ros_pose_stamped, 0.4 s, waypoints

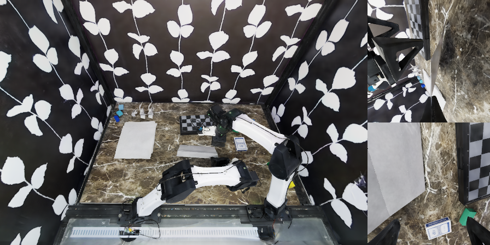R 348 -83 133, 22 4 -97, 97 -14 22, 87. L 215 -46 151, 82 28 -50, -52 3 -85, 0. Camera -134 115 885, 62 -2 -79, -2 -100 2
right_pose: {position: {x: 0.3480, y: -0.0825, z: 0.1325}, orientation: {x: 0.749, y: 0.652, z: 0.099, w: 0.059}}
right_gripper: {position: 0.0873}
left_pose: {position: {x: 0.2146, y: -0.0461, z: 0.1510}, orientation: {x: -0.650, y: 0.571, z: -0.253, w: 0.434}}
left_gripper: {position: 0.0004}

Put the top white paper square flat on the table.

right_pose: {position: {x: 0.3478, y: -0.0826, z: 0.1324}, orientation: {x: 0.751, y: 0.651, z: 0.099, w: 0.058}}
right_gripper: {position: 0.0875}
left_pose: {position: {x: 0.1805, y: -0.0596, z: 0.0950}, orientation: {x: -0.640, y: 0.577, z: -0.224, w: 0.455}}
left_gripper: {position: 0.0000}
